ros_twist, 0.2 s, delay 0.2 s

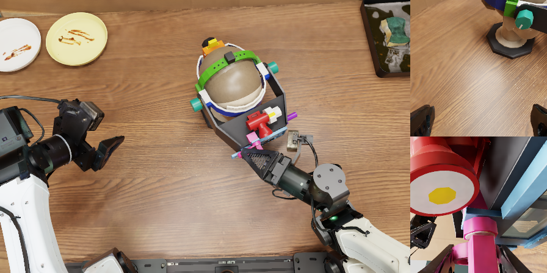R 245 -49 149, 58 80 -14, 8 -23 -97, 35. L 294 251 222, 58 -57 -57, -70 -71 0, 76. Camera 36 34 888, 33 1 -94, -3 -100 -3

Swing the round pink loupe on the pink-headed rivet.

right_twist: {linear: {x: 0.005, y: -0.011, z: -0.027}, angular: {x: -1.06, y: -0.56, z: -0.03}}
right_gripper: {position: 0.032}
left_twist: {linear: {x: 0.000, y: 0.000, z: 0.000}, angular: {x: 0.00, y: 0.00, z: 0.00}}
left_gripper: {position: 0.076}
